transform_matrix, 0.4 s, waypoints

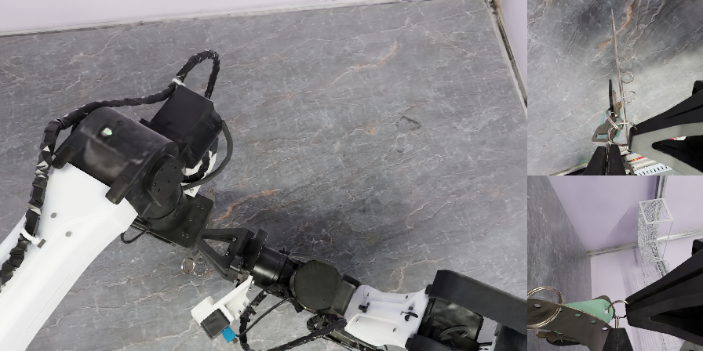R 246 85 153, 51 86 6, 13 -14 98, 2. L 259 112 177, -5 3 -100, -50 -86 0, 2. Camera 127 3 741, 33 -3 -94, -11 -99 0
right matrix: -0.849 0.134 0.511 0.246 0.494 -0.143 0.858 0.085 0.188 0.981 0.055 0.153; gripper: 0.002
left matrix: 0.863 -0.502 -0.048 0.259 -0.502 -0.865 0.025 0.112 -0.054 0.003 -0.999 0.177; gripper: 0.002

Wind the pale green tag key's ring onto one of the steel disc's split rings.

right matrix: -0.844 0.159 0.512 0.250 0.503 -0.099 0.859 0.084 0.187 0.982 0.004 0.159; gripper: 0.000
left matrix: 0.865 -0.499 -0.051 0.260 -0.500 -0.866 -0.009 0.114 -0.040 0.033 -0.999 0.179; gripper: 0.000
